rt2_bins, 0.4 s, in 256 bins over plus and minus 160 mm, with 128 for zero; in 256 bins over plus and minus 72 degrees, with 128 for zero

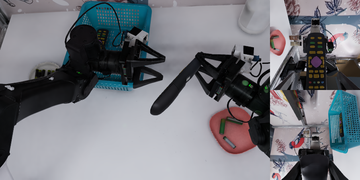R 344 -146 240, 63 78 -1, -2 0 -100, 46. L 331 -46 240, -14 -99 -1, 3 -1 100, 71. Camera 10 -15 724, 47 4 -88, 3 -100 -3

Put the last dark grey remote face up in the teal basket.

0 128 127 128 128 128 128 254 128 128 128 128 128 128 42
